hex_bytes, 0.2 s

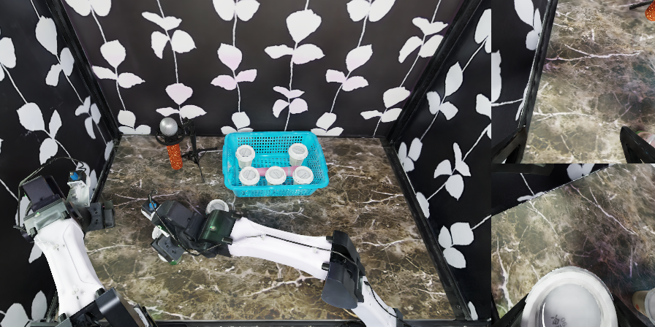R -190 702 337, -58 72 37, 53 0 84, 70. L -389 688 381, -10 82 56, 98 0 18, 93. Camera 879, 2 77 64, 100 -2 0

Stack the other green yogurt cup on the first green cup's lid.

7FB7DC8B68088167FF4DC800800800800800800004
